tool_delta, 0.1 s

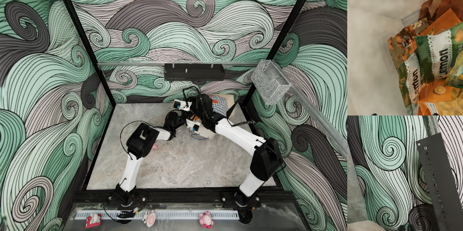R 69 553 603, -45 21 87, 25 -90 35, 4. L 143 678 619, 82 -10 57, 6 100 8, 45. Camera 887, 0 76 65, 100 0 0

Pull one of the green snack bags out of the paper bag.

R500500500500500500496 L497504518500499500499
